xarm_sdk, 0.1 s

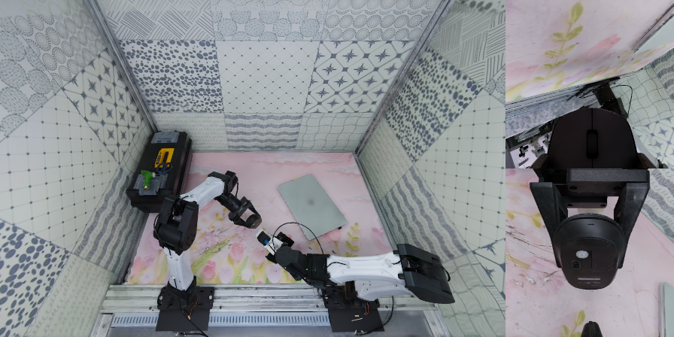R 186 2 140, 78 49 -40, 62 -65 43, 0. L 252 56 123, -40 -74 -55, 62 -66 44, 56. Camera -105 61 907, 63 -1 -78, -1 -100 0
right.set_servo_cartesian([186.2, 1.9, 140.4, 132.9, -54.5, 84.9])
right.set_gripper_position(0)
left.set_servo_cartesian([252.5, 56.0, 123.1, 141.5, 45.5, 13.5])
left.set_gripper_position(523)

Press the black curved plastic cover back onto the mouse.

right.set_servo_cartesian([189.8, 5.9, 158.6, 130.3, -57.0, 86.5])
left.set_servo_cartesian([252.4, 56.0, 123.1, 141.5, 45.5, 13.5])
left.set_gripper_position(141)
